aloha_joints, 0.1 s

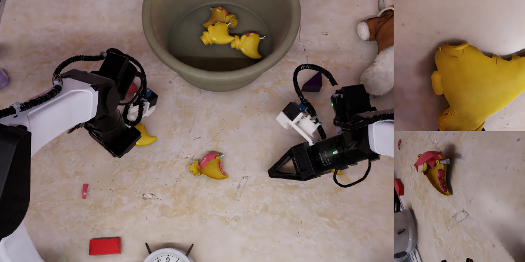R joints 10 103 47 -33 -55 -13, 244 -122 49, -13 81 -58, 33 -51 -79, 16. L joints -19 109 67 -48 -1 21, 311 202 13, -2 0 -100, -64 -76 1, 21. Camera -7 -1 850, 39 4 -92, 2 -100 -4
[-0.324, 1.908, 1.170, -0.829, -0.016, 0.373, 0.23, 0.171, 1.800, 0.825, -0.573, -0.958, -0.222, 0.17]

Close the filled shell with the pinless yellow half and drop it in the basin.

[-0.323, 1.898, 1.167, -0.843, -0.019, 0.374, 0.16, 0.171, 1.800, 0.825, -0.573, -0.958, -0.222, 0.17]
